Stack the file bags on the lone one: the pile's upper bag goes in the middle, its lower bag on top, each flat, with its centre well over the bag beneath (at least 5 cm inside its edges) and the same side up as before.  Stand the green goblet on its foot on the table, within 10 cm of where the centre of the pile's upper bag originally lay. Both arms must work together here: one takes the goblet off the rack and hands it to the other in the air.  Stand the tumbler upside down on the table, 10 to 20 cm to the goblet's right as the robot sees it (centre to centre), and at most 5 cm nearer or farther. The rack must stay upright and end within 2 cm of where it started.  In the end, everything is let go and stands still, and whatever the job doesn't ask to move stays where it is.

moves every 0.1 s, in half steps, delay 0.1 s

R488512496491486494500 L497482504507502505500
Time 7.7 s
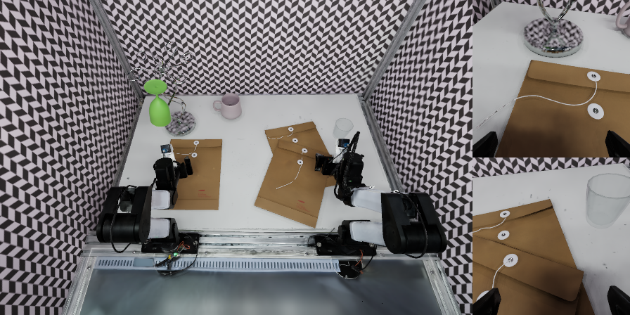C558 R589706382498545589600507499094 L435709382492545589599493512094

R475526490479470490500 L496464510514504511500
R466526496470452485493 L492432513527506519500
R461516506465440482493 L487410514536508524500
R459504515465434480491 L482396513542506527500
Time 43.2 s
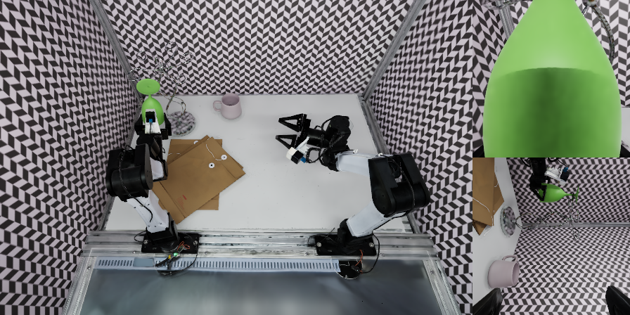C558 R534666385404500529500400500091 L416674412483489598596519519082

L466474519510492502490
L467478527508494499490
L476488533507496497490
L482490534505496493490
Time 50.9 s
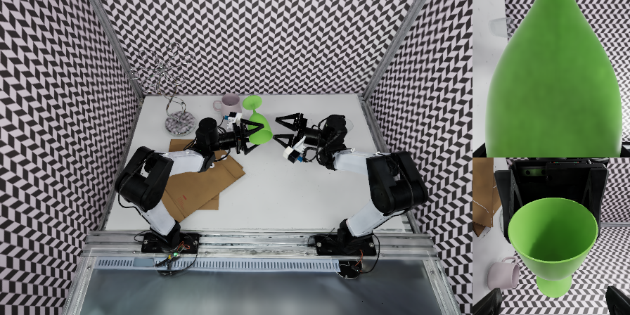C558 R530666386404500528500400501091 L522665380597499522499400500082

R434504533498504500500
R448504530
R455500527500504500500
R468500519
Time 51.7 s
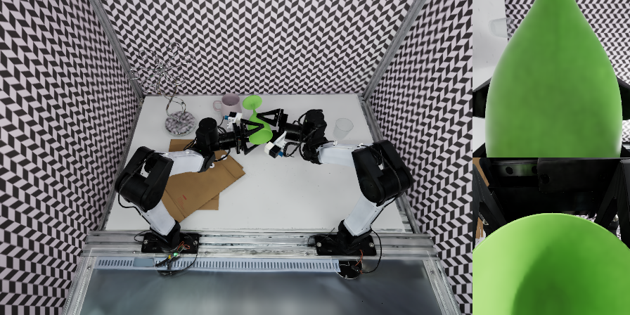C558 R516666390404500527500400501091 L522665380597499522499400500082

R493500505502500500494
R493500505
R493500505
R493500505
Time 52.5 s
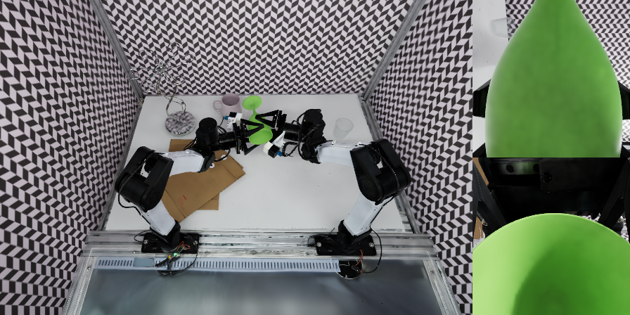C558 R515667390404500527500400501077 L522666380597500522500400500082

R500496502502500500483
R500496502502500500483
R500498500
R500498500
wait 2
L500500500500500500514
L500500498500500500509
L499500496500502498510
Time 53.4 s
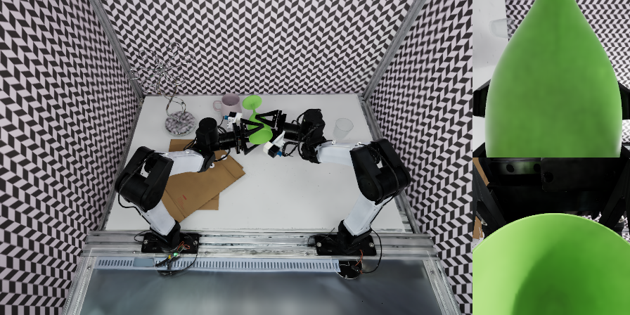C558 R515667390404500526500400501077 L521666380597500523500400500083

L499500492500504498500
R501496496 L486502487500506500500
R501496494500496502490 L474506484498506502500
R512492502499500504490 L447516477497506506500
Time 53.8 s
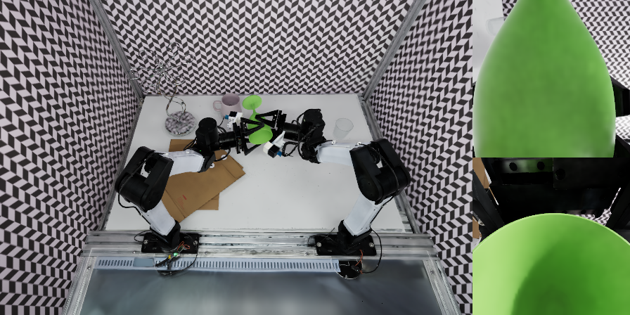C558 R515667390404500526500400500077 L522665379598498521499400498093

R525488510499504506490 L422526471497504508500
R537490508484514513490 L405528462503502519500
R548496504470522519490 L404526453511500528500
R557510487451532528490 L410516444519500534500
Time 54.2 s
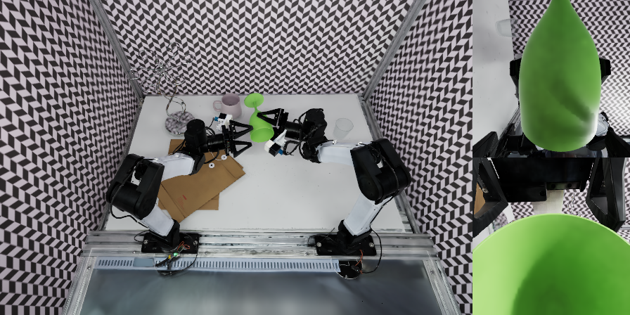C558 R517666392404498529503400502077 L510665377598502522503400496093

R563510476439540536490 L414518443523500534500
R568510471431546539490 L429526452515500531500
R568516471426548540490 L444534462508498528500
R566522471426550540490 L466532476499498518500
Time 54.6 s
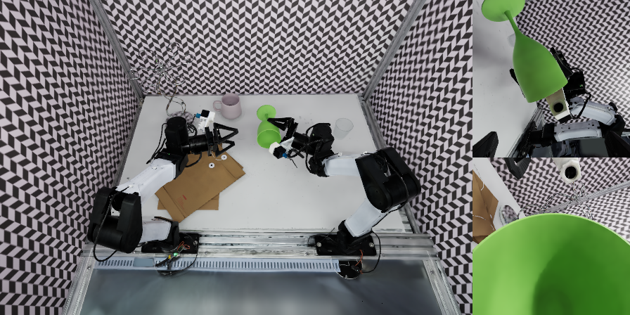C558 R526671388412498548518406530077 L497661372596510527516404478093

R564532470424550540490 L478518486498498510500
R564540470422550540490 L487512492
R566546471420550539490 L491506494
R564554468421550537490 L493504493
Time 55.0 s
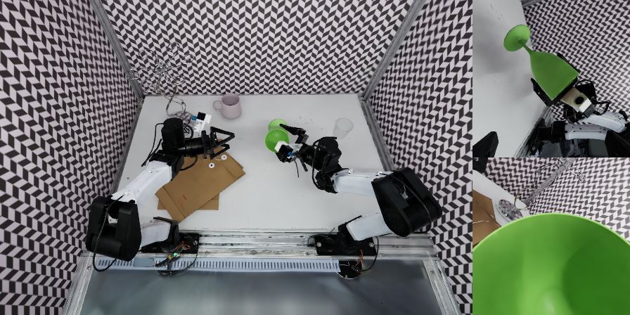C558 R533673383424502565540423549077 L495663370595515528522405477093

R563562466419550537490 L493502493
R570576459419550535490 L493502493
R579590451419550535490 L493502493
R582602449419550535490 L495502493
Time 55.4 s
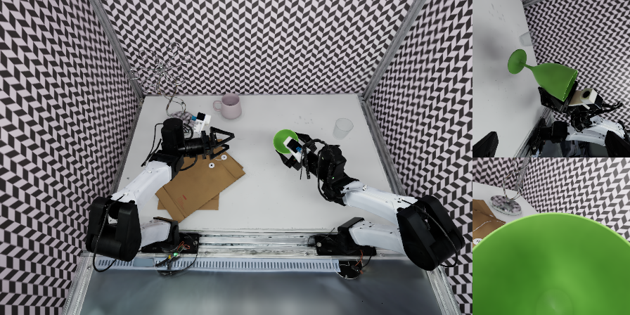C558 R541676376440514579567454559077 L494663370595515528522405477093

R580606449419550535490 L497504495
R569600453423546534490 L499506496
R562592456429544535490 L498504498
R538570470455526525490 L500504498
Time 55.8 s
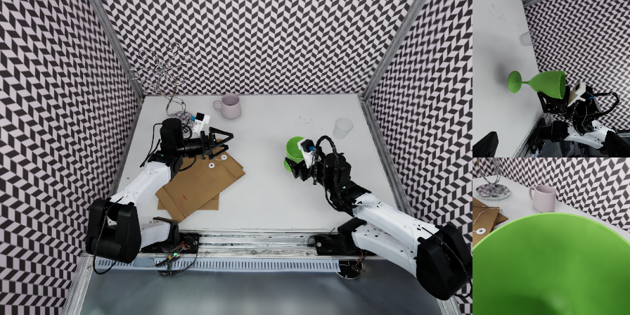C558 R551685370454532583584486552077 L494663370595515528522405478093

R519550483481510515490
R508546489495502507490
R507540493499502506490
R505528495499502506490
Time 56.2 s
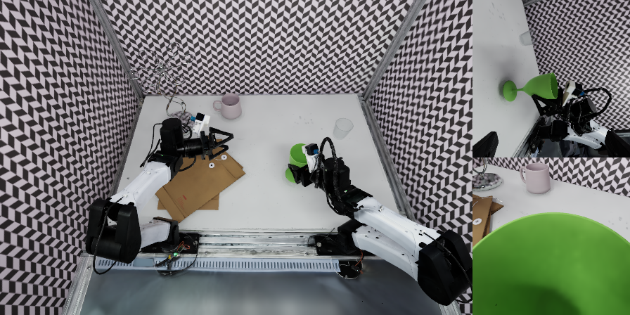C558 R554693367458540581588498547077 L494663369595515528522405478093

R505522495497502504490
R505512497
R505508497
R505506497
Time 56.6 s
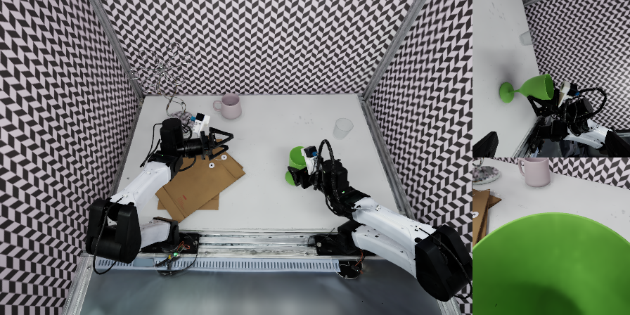C558 R554696367458542581588498547077 L494663369595515528522405478093

R505506495
R505506495
R505506495
R503504496
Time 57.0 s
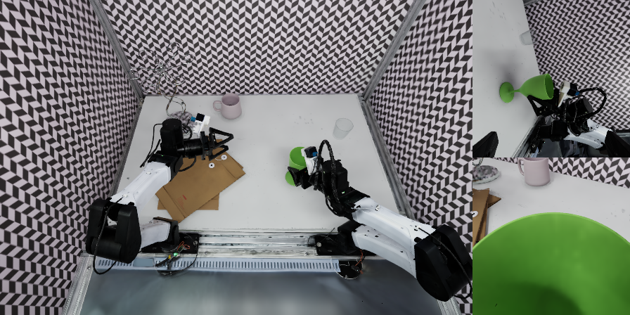C558 R555696367459542581589498546077 L494663369595516528522405478093

hold
hold
hold
hold
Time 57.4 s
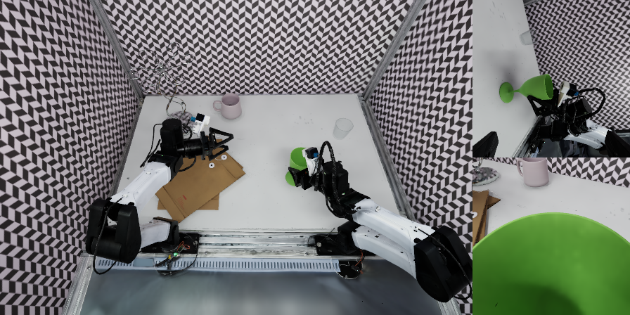C558 R555697367459541581589499546077 L494663369595516528522405478093

hold
R500500500500500500514
R500500500500500500507
R503508496496500497515
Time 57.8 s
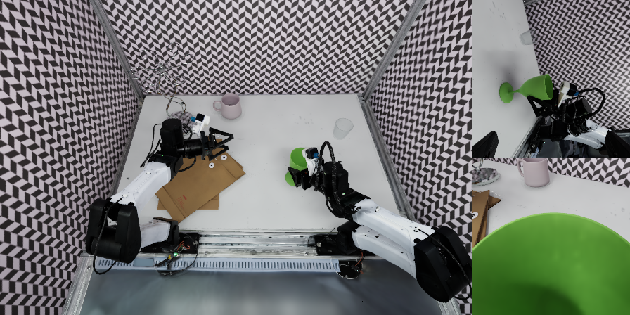C558 R555696367458541581589500546083 L494663369595516528522405478093

R506520491493500495507
R514528478485500491505
R520536463478500486500
R535526437472500483500
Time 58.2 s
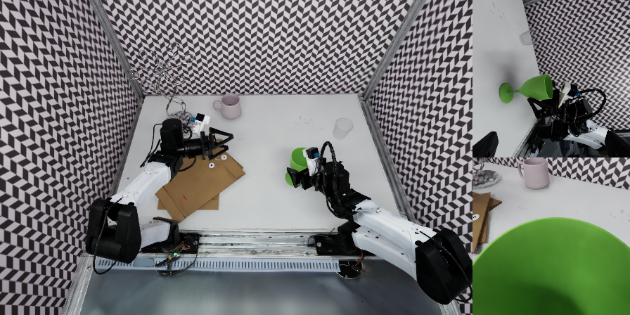C558 R555696366458540582589500546092 L494663369595516528522405478093

R547518415467500480500
R545496404469496481500
R541484401470492483500
R543486416472494483500
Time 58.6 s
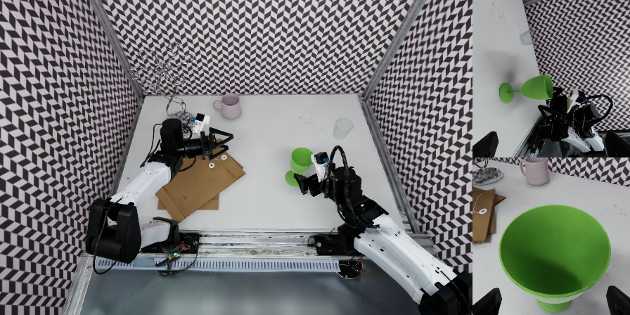C558 R560690356458543580589500546092 L494663369595515528522405478093

R548490431476496486500
R577488487491516490500
R602480533509532497500
R617486562512546500500
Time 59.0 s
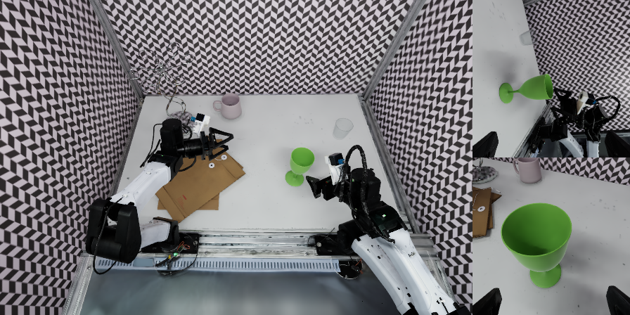C558 R571684352467546582593500538092 L494663369595515528522405478093

R611488576516548503500
R595508589510540502500
R592518603506538499500
R582522615506536499500
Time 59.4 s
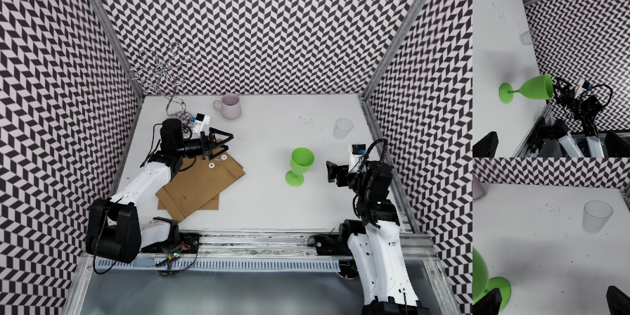C558 R591685364492543590600500509092 L494663369595515528522405478093

R579522623509536497500
R573524622509534497500
R571522621509534497500
R562506612511530496500
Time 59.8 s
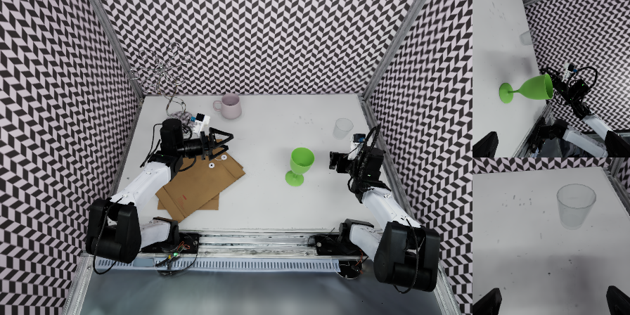C558 R601699380505552585600502493092 L494663369595515528522405478093

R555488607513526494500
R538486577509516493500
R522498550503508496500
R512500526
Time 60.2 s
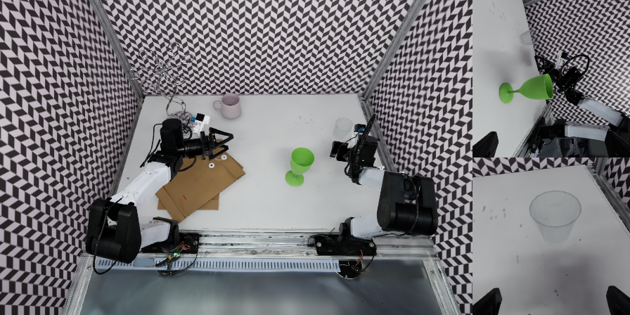C558 R608703393514552584599501483092 L494663369595515528522405478093

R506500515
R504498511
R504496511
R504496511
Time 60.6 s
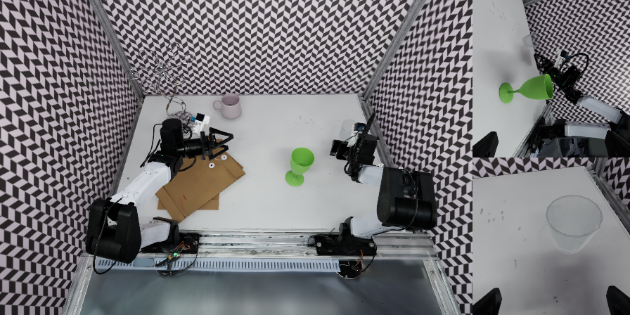C558 R608703395514551585598501483092 L494663369595515528522405478093

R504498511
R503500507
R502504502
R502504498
